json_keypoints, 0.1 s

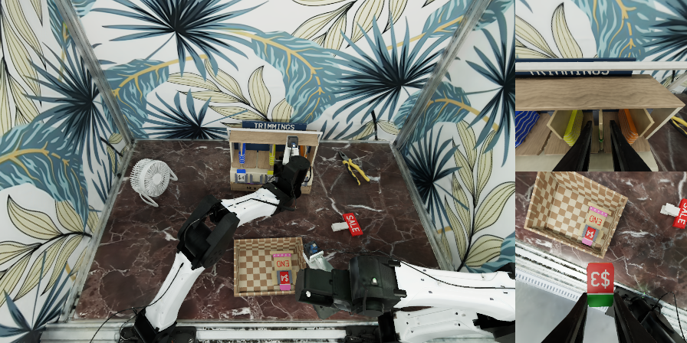R 75 -113 175, 28 8 -96, 41 -91 4, 31. L 525 -69 174, 98 -8 -20, -8 -100 1, 22. Camera -115 58 879, 62 -2 -78, -1 -100 2
{"right": {"points": [42.4, -123.1, 290.0, 65.0, -89.9, 174.1, 85.8, -136.1, 176.0]}, "left": {"points": [407.6, -59.5, 197.9, 523.1, -90.0, 173.9, 526.4, -47.7, 173.5]}}

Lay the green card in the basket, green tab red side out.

{"right": {"points": [42.4, -122.9, 290.0, 67.1, -94.7, 174.2, 83.7, -131.5, 175.8]}, "left": {"points": [408.4, -59.0, 194.3, 524.0, -88.8, 169.8, 527.1, -47.2, 169.5]}}
